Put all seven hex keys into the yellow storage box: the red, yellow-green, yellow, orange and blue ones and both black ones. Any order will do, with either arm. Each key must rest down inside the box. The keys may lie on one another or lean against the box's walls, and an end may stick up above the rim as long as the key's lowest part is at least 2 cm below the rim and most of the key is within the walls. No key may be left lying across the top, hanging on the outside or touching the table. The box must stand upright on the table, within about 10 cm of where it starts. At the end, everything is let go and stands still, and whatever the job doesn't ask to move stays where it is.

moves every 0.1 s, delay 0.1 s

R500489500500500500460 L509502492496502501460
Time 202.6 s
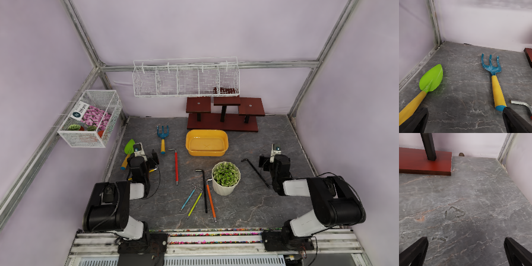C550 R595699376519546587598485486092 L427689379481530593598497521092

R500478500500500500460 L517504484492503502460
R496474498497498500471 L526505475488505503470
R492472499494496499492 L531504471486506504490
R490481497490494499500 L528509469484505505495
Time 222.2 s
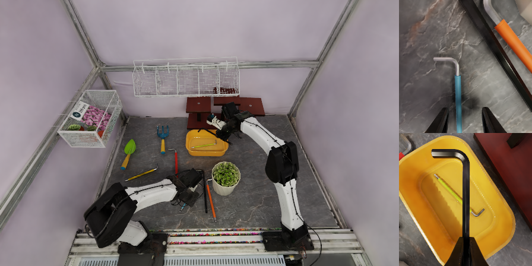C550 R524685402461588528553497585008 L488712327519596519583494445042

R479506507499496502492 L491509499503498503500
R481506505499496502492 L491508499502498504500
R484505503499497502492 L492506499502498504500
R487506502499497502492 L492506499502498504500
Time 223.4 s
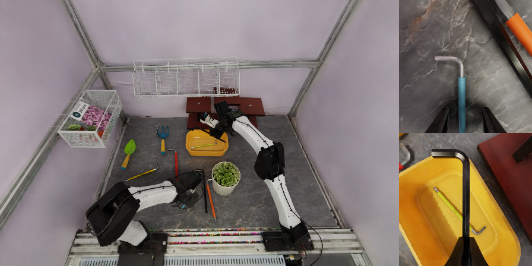C550 R517688406461588527551497586008 L486715328517596522584497446042

R492504500499498503492 L497501499
R492504500499498503492 L497501499
R493504500 L497501499
R494502501 L497501499
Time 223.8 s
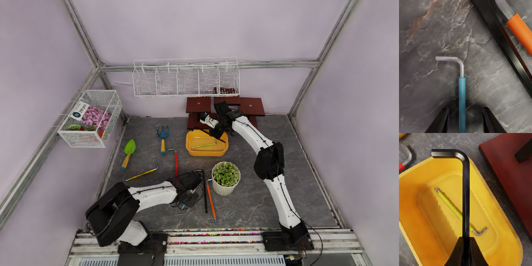C550 R516689406459588525550498587008 L486715328517596522584497446042

R496500501 L497501498
R498498501 L498501498
R499497501 L498501498
R500497501 L498501498
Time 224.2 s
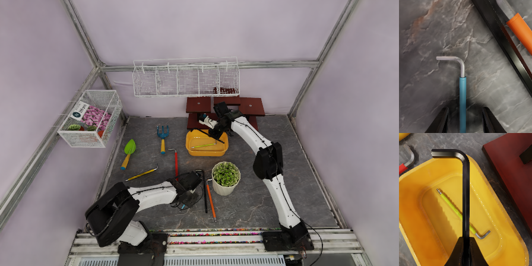C550 R515690406458588524549499587008 L486715328517596522584497446042

R500497501 L499501499
R500497501
R500498501
R501498501
R501498500
R500498500
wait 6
R500506499501501497492 L499500499499500501460
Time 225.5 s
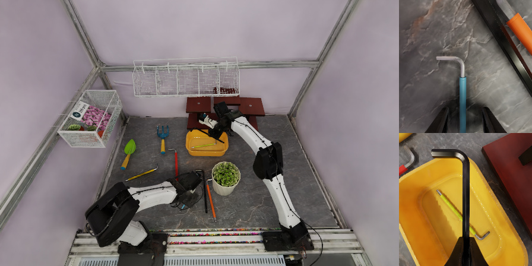C550 R515689406458587525549499587008 L486715328517596522584497446042

R500513498501502495492 L500500499499500501460
R500528498501502495492 L500501499499500500479
R502537498501502496492 L501500500500500500495
R503530502502503498492 L501500500500500500495
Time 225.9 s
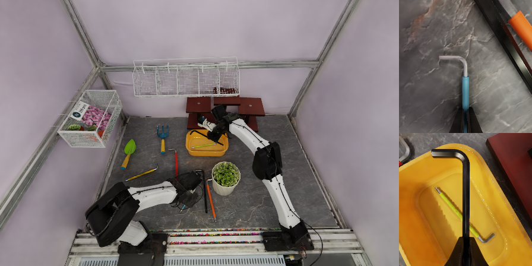C550 R514699404462590522548499587008 L486715327517596522584498446006

R503520507504503500492 L501500500500500500495
R500511511507503502492
R500513510506502502492 L501491500
R502514507504502501492 L501481500
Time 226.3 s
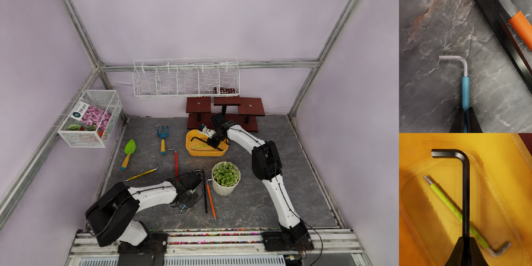C550 R515710403463590523549498587008 L486715327516596522584498446006

R501504507504502501516 L501467504
R501499507504502501516 L505454510502501498495
R503499504502502500513 L508455513504501495495
R504487501 L511461524504504495495
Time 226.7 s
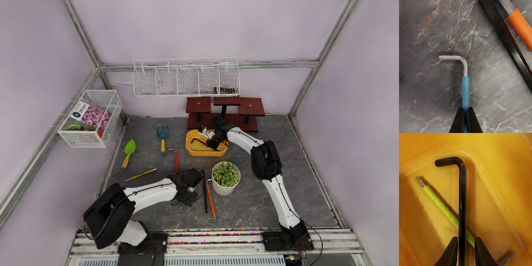C550 R514711406461588527549496587022 L486707328513597520584499446006

R505476499 L509469531503505496495
R506470499 L510474534503506496495
R512461494499503498500 L513476536504508495495
R519458487498504498500 L514478536504509495495
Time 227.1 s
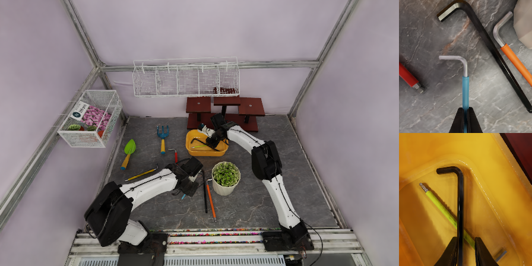C550 R514705406460588527549495587022 L486700336514597519584499445006

R525455482498505497500 L515479539504510495495
R533463476498506497500 L516478541505510494495
R540475471497507497500 L516479541506510494495
R545486469496508496500 L515479540506509494495
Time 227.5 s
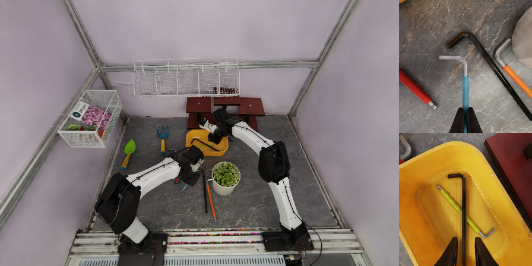C550 R518691399461587528551495586022 L489697347516597518581498441006

R536492483497508497500 L513482531505508494495
R535492486499508498522 L513482531505508494495
R537493483499508498522 L514482534505508495495
R543494474498509498512 L516480540506508495495
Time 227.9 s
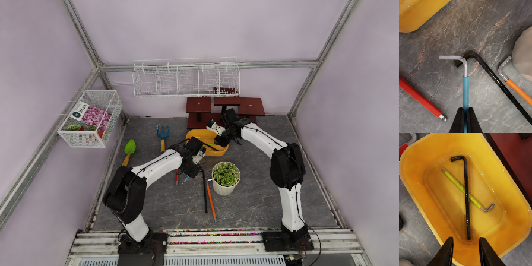C550 R527689392463589528555497584043 L490696355518597518578497437006

R535491483500508498500 L513482534506507494495
R534489485501508499500 L512482532506507494495
R536493483501508498500 L511483533505507495495
R543498474499509498500 L514482541506508495495
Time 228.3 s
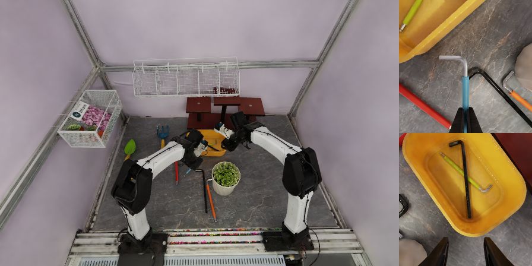C550 R536685385464588530559496581044 L493694364519596518575497434006

R536498481499508498500 L513483534506507495495
R535496482500507498500 L512484532506507495495
R535497480500507498500 L512484533505507495495
R542501472498508498500 L513483540505507494495
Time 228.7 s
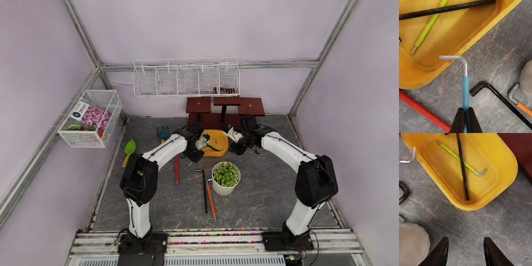C550 R545684378466588533564496577044 L495693374521596518572497431006

R535500479498507498500 L511484533506506494495
R534500480499507498500 L510485532505506495495
R535503476498506498500 L511485532505507495495
R541507468496507497500 L514485541506507495495
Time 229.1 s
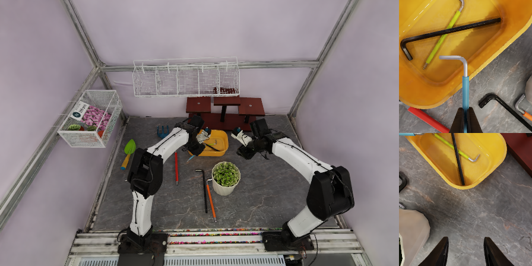C550 R555682371468588535568496573044 L497692383523596518570497428006

R534504475497506498500 L510487532505506495495
R532505475497505498500 L508488529505506496495
R530509474496504498500 L509489527504506496495
R532512471495504498500 L510488530505506495495
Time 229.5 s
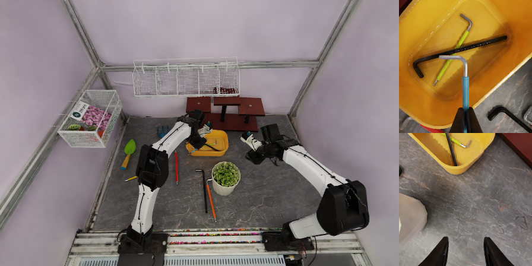C550 R564681365471588538573494568044 L499692392524595519567497426006

R528509474496504499500 L509489528505505495495
R521508477496503499500 L506490521504504496495
R517510480496502499500 L506490517504504496495
R514513482495501499500 L507490515504504496495
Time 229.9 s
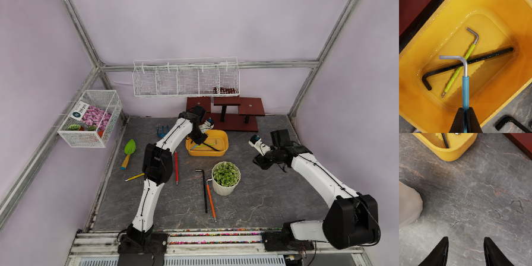C550 R571681360473587540575493565044 L500692398525595519566498425006

R514514483495501499500 L506491514504503496495
R512513484495501499500 L506491514504503495495
R511511485496501500500 L505491513504503495495
R511510486496501500500 L505491514505503495495
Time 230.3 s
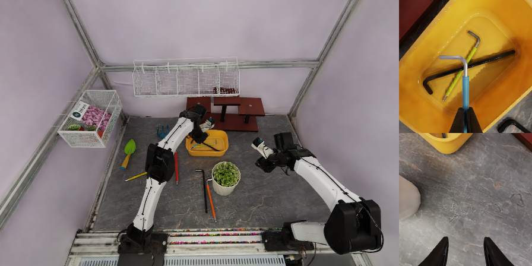C550 R574683358473588540576494565044 L501693400525595518565497424006

R511511486496502500500 L506490515505502495495
R509510488496501500500 L506489514505502496495
R506510489496501500500 L506489512505502495495
R505508491496501500500 L505488510505502496495
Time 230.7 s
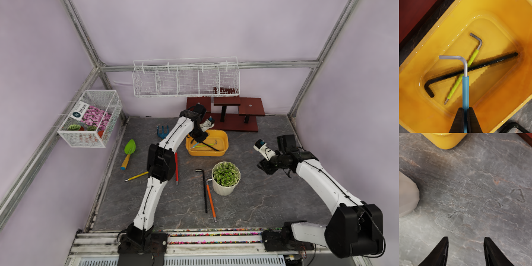C550 R575684356473588540577494564044 L501694401525595518565497424006

R504508492496501499500 L504489509505502496495
R504507492496501499500 L504489509505502496495
R504507492496501499500 L504488509505502495495
R504507492496501499500 L504489509505502496495
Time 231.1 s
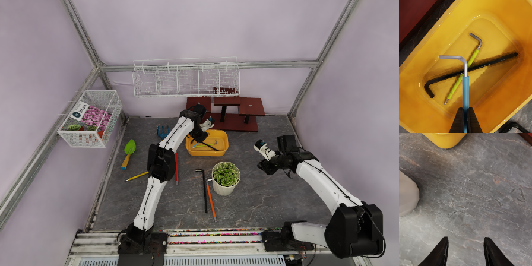C550 R575684356473588539577495564044 L501694402526595518565496424006

R504506494497500500500 L504489508505502496495
R503503496 L503490506504501497495
R501501498 L503491504503501498495
L502492501
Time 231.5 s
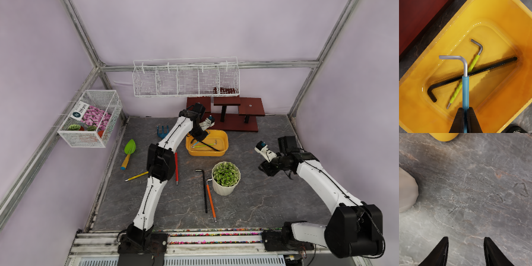C550 R577686354474589537577496563044 L502693403529594520564497423006

L500493501
L500494500
L500494500
L500495500
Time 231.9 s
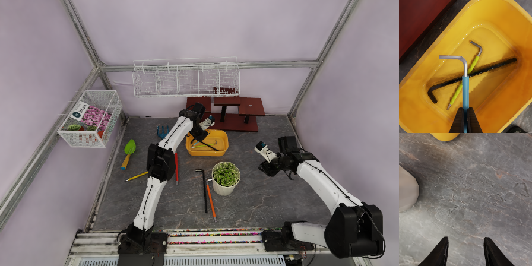C550 R577685354474589537577496564044 L502693404529593520564497423006

L500495500
L500495500
L500495500
L500496500
L500497500
hold
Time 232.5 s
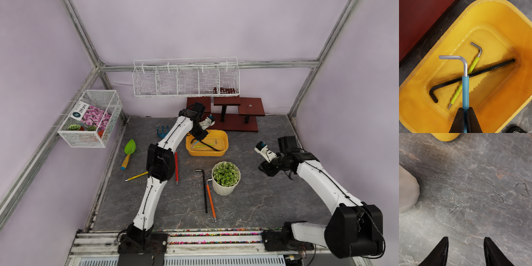C550 R577686354473589537577496564044 L502691404530593521564497423006

hold
L500502499
L499502499
L500502499
L499502499
L499502499
L499502499
L500502499
R500490501500501499492 L499512499
R500481500500501499492 L499521500
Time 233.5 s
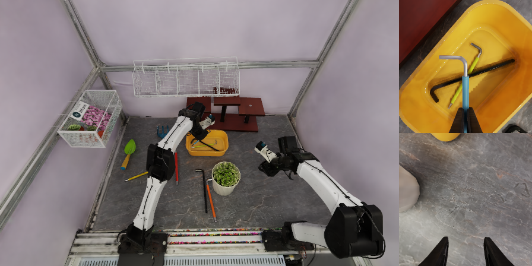C550 R577686354473589537577496564041 L502691404530593521564497423006

R499468493500502500495 L499533501499499501495
R497458487502503500500 L499539504
R497464485501503499500 L500530507
R493475475499505499500 L500526507
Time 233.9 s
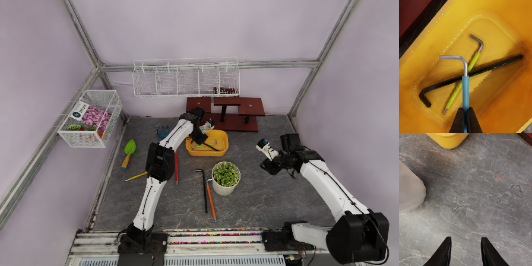C550 R575675351473587540577495564037 L502702402528594518563495423006

R491484467497507499500 L500522508504499500495
R491489467497508499500 L499522507
R489493464498510499500 L498521505
R488500463497512499500 L499518506
